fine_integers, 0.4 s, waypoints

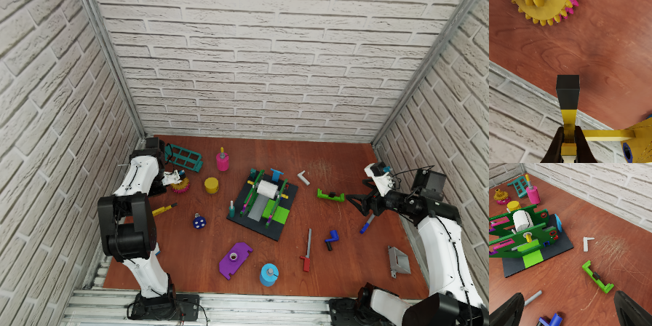R 305 -283 251, 64 55 -54, 65 -76 -1, 89. L 354 416 120, 11 34 -93, -85 -45 -26, 10. Camera -111 93 905, 61 -2 -79, 2 -100 4
30531,-28251,25075,-23454,-8638,-12717,8879,35355,41617,11988,-24060,13951,1140,953

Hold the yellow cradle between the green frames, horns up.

30535,-28250,25098,-23454,-8634,-12709,8894,36844,41423,14737,-25822,10459,-2798,0
